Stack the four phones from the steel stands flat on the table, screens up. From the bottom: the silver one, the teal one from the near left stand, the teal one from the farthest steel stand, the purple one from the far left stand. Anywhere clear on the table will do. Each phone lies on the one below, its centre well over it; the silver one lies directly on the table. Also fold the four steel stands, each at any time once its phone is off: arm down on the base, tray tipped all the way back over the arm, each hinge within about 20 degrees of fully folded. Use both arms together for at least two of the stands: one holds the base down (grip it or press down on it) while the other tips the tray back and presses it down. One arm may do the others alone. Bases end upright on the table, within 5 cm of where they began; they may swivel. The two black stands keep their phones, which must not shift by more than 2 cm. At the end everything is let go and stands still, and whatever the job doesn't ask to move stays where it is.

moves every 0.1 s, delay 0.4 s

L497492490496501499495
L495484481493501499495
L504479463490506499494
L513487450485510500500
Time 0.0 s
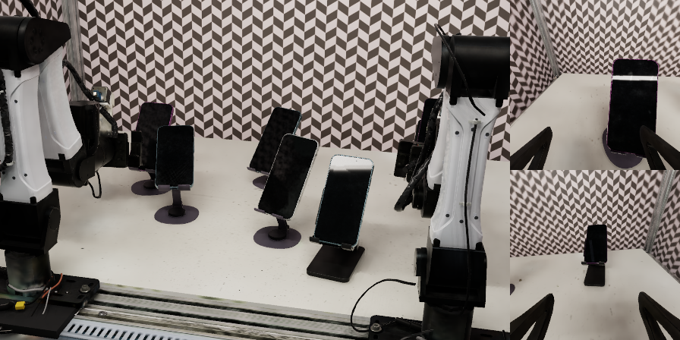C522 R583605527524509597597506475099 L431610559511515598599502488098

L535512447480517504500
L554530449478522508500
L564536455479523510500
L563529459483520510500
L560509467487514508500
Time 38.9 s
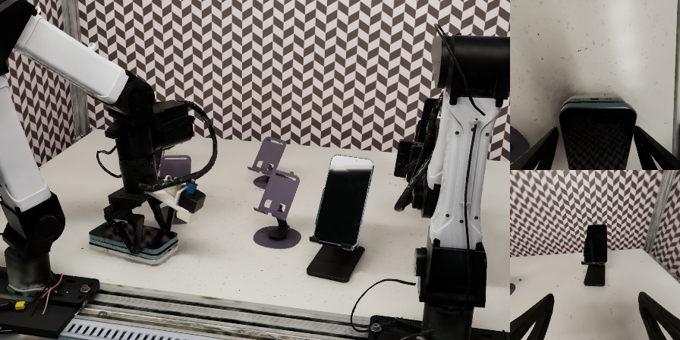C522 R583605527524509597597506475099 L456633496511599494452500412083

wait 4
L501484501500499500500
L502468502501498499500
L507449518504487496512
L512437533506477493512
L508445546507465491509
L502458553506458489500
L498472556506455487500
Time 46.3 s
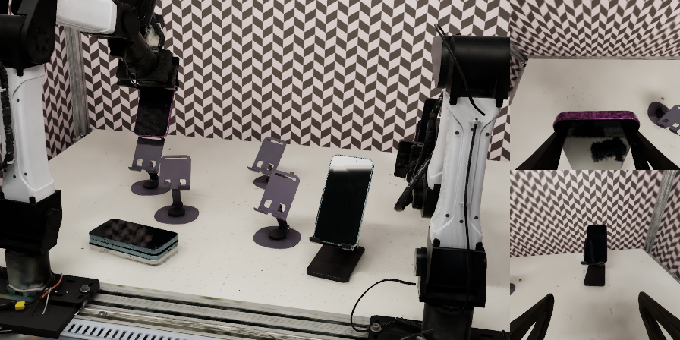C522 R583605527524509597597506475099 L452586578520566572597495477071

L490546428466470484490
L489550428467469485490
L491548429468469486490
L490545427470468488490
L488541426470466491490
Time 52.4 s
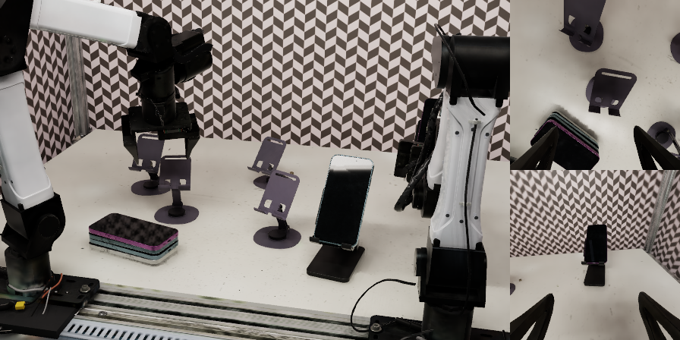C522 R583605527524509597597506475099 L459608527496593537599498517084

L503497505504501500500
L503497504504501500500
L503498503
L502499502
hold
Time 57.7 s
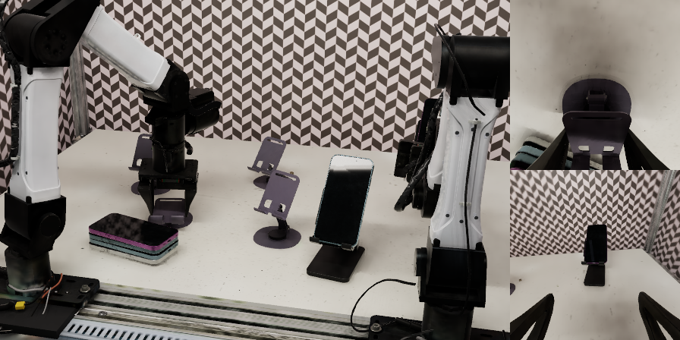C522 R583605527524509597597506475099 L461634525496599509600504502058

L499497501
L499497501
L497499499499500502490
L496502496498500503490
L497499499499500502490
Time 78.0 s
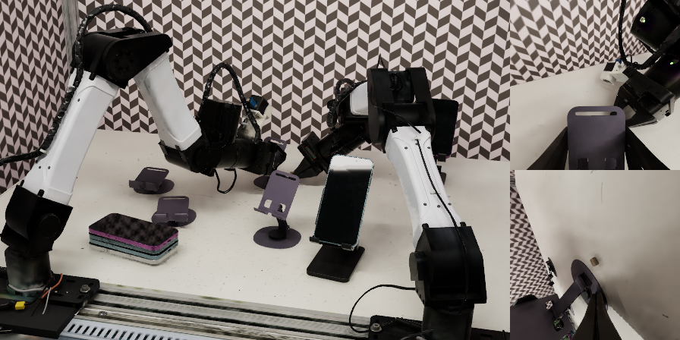C522 R518638573428567518564574479000 L510622571560528575578501437058

R511546483488502491500 L431666426450501548490
R511546482487502492500 L428668422449501549490
R511546482487502492500 L425671419448501550490
R510546482487502492500 L422672415447501551490
R510546482487502492500 L425652419447501550490
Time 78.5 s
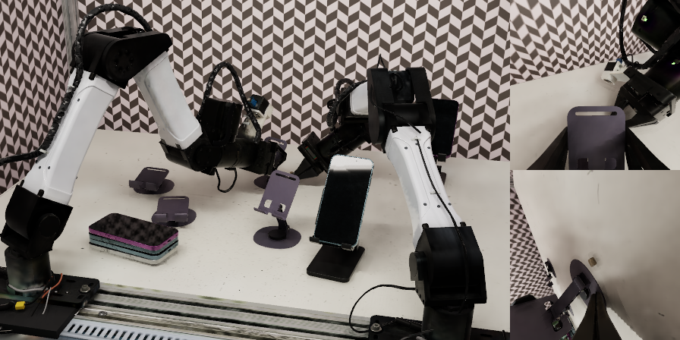C522 R519638573429568518564574479000 L510622571560529575578501437058

R500500500500500500500 L500500500500500500490
L500500500
hold
R501503499 L499504500
R505517494495501496500 L499504500
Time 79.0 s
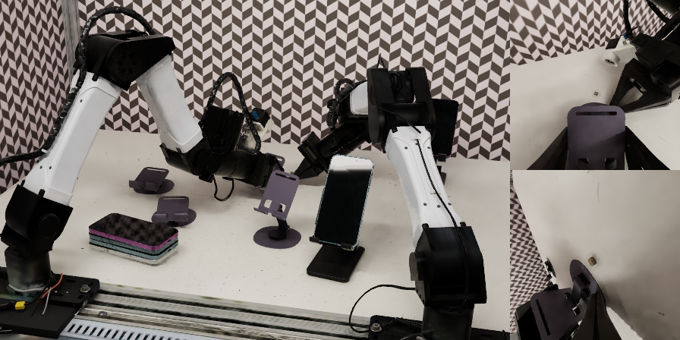C522 R518638572429568518565573479000 L509630569558539572578501437058

R509531489491502493500 L499504500
R512540484488503491500 L484545483487500512490
R515550480486503489500 L469587466475501524490
R515550480486503489500 L455606450462501535490
R514549480486503489500 L441623435450501545490
R514549480486503490500 L439620432445500549490
R513549480486503490500 L436617429443501550490
R512549480486503490500 L435614428441501552490
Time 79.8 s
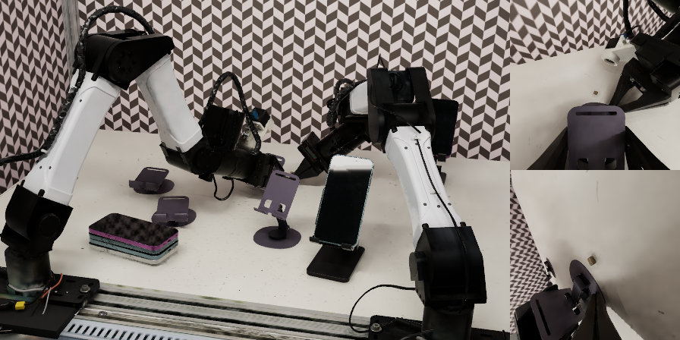C522 R519638572429568518565573479000 L509630569558540571578501437058

R512549479486503491500 L434610426439501553490
R512549479486503491500 L434607426437501555490
R511549479486502491500 L434603425435501556490
R511549479485502491500 L434599426434501556490
R511549479485502491500 L436595428433501557490
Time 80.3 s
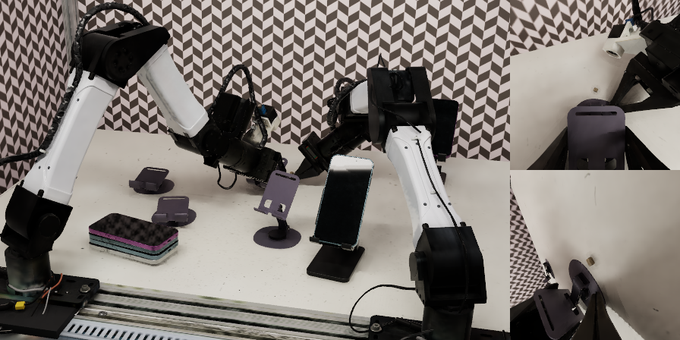C522 R519638573430569519566572478000 L510631571553553566578501437058

R511549479485502491500 L433597424436501554490
R510549479486502492500 L429600420440501552490
R509549479486502493500 L425600417444501549490
R509549478486502493500 L423600414448501545490
R509549478486502493500 L423599414453501541490
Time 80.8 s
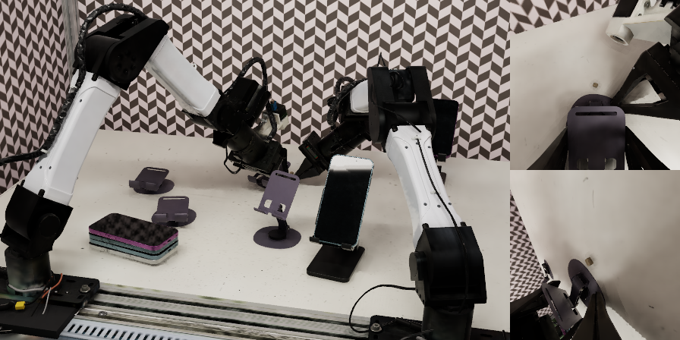C522 R520638573432570519567571478000 L511632572544571555578501437058

R509549479486502493500 L424596415457500538490
R509549479485502493500 L424594416459500536490
R509549479485502493500 L424594416460500536490
R509549479485502493500 L424594416460500536490
R509549479485502493500 L424594416460500536490
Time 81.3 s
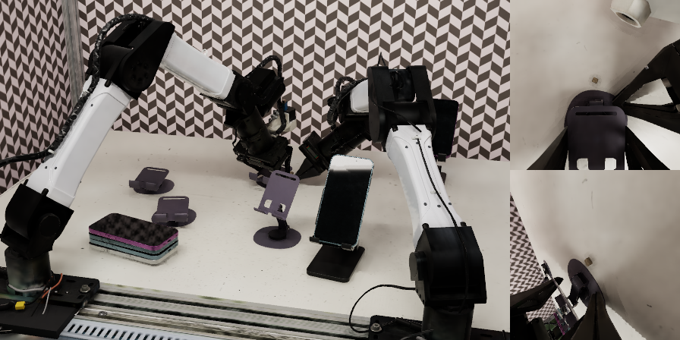C522 R520638573432571520567571478000 L511634572534584543577501437058

R509549479485502493500 L424594416460500536490
R509549479485502493500 L424594416460500536490
R509549479485502493500 L424594416460500536490
R509549479485502493500 L424594416460500536490
R507532486490502495500 L456559452477500521490
R505516494495501496500 L488524488493500506490
R504510497497501498500 L493517493496500504490
R502504499499500499500 L496510496498500502490
R507493496 L494512495497500503521
R512483494 L494512495497500503521
R523477476500497497500 L494512495497500503516
R532472460503494496500 L495507495498500502500
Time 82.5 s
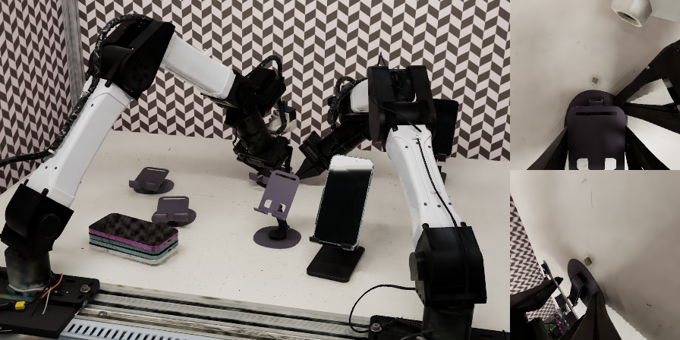C522 R520638573432571519567571478000 L511634572534584543577501437058

R536470444507490497500 L491491490
R534470440511487498500 L486479484
R529475440512477501500 L477460475499498501500
R525481442512468504500 L469444467499496500500
R514483451510459511500 L461432462502493498508
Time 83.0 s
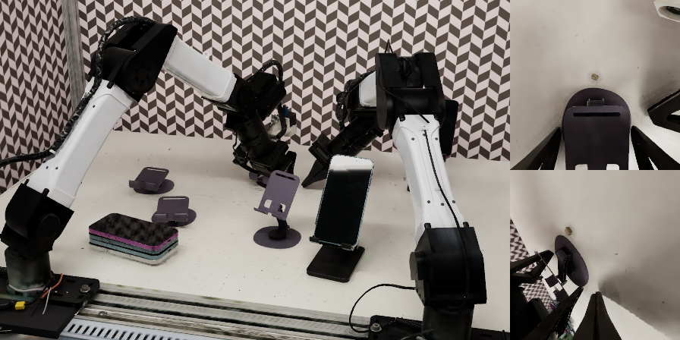C522 R527636562435575513571566475000 L511637571533585541577501436077

R503483452505455517500 L455431458503490496508
R476487448499455518500 L455443448508490496505
R454499440493457516500 L459455439512492495500
R444508433488465511500 L476465431521496493500
R446510440488473507500 L492465433529499490500
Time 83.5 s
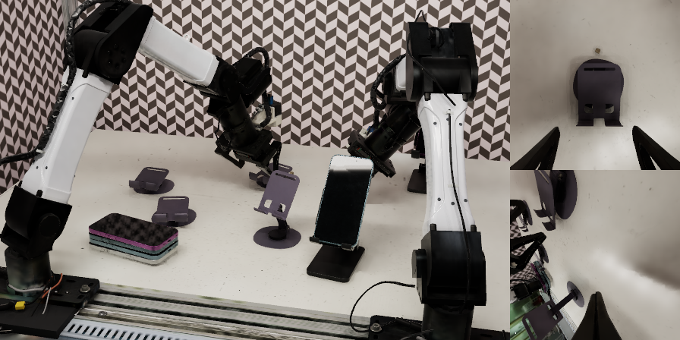C522 R541627540435576501576565504000 L500625561531586540578501438083

R463511454490483504500 L499467437536499482500
R478508467492490502500 L499469441538498474500
R490503482495495501500 L512477452537495468500
R495500491497498502500 L532478462535494463500
R497498494497500502500 L545484478527492464500
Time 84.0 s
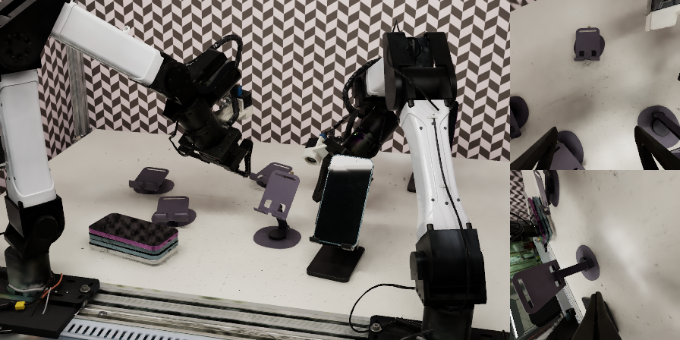C522 R526627521436568465559573534000 L488614530535577554577509437085

R497497495497500502500 L544488487520491465500
R496497495497500502500 L533483494514491467500
R496497495497501502500 L522478496510492470500
R496497495497501502500 L511471500507493475500
R496498496497501502500 L504473502504494482500
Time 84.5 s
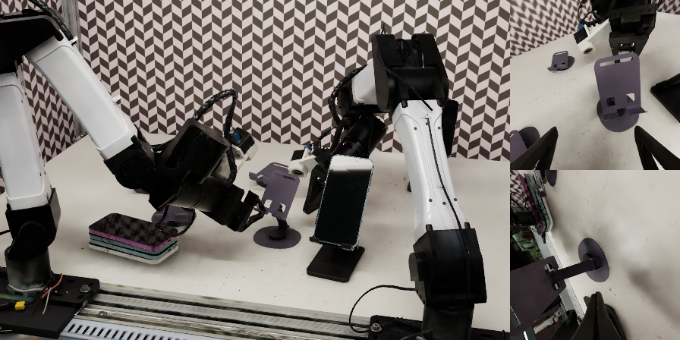C522 R523629517439567458557574536000 L497621506555544571573517434085

R496497498498501502500 L500477504502495488500
R497497499 L498484503501496492500
R498498500 L498488502501497494500
L498489501501498495500
L499492500501498496500
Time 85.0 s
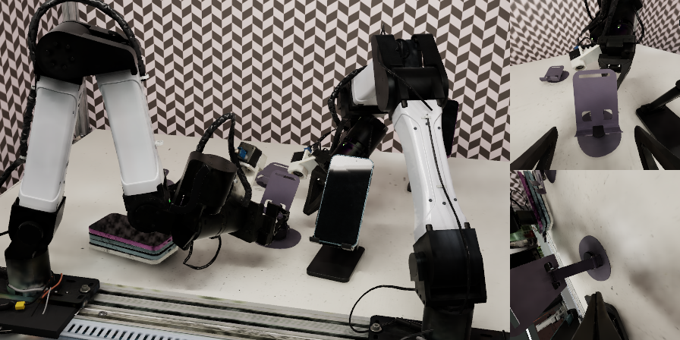C522 R523629515439566457557575534000 L505620504559523578579506439085

L499495500
L499497500
hold
hold
hold
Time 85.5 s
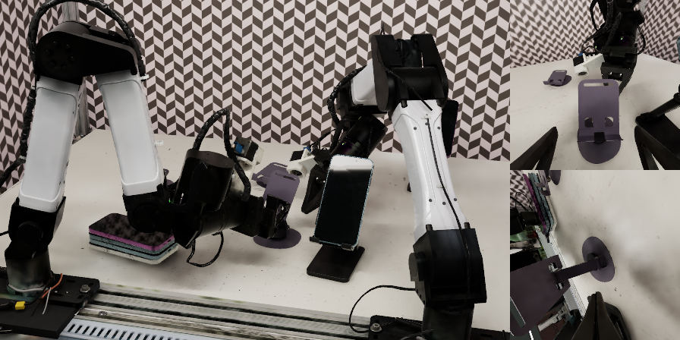C522 R522629515437565457556576533000 L505617505558519579581502441085

L509505508500501500500
L518510516
R495507497 L523512520
R489514494 L523513521500503501500
R486519494 L516509512500504501500
R486520499503500501500 L511506505500504501500
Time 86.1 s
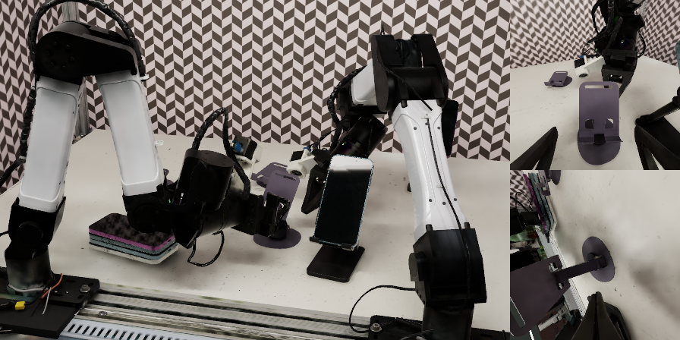C522 R522629515437565457556576533000 L506617505557518580581501442085

R490517505505501501500 L508505500500504501500
R495516508505502501500 L507506501500503502500
R497512508504502500500 L506506501
R498508508503501500500 L505507502
R498506506 L504506501
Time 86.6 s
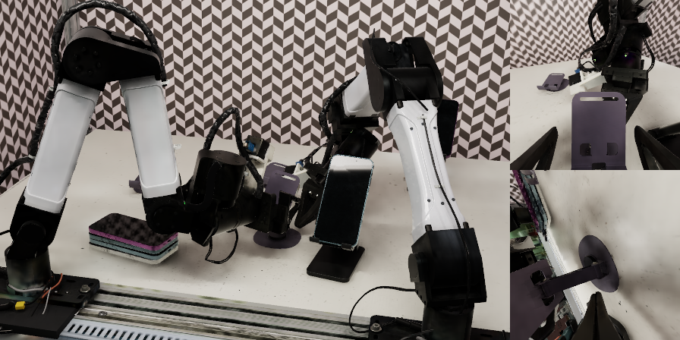C522 R519634511438564454555577532000 L510619511558518580581501441085

R498505505 L502504501
R498505505 L501501500500500500460
R498505505 L500501500500500500460
R498504504 L500501501500500500474
R499504503 L500501500499500500484
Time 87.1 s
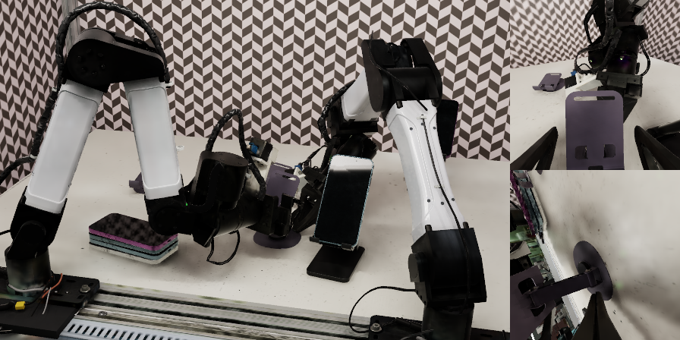C522 R518636511438564456556576533000 L512620511559518579580502440085

R499503503 L500501500499500500484
R500503502 L500501500499500500484
R500502501
hold
hold
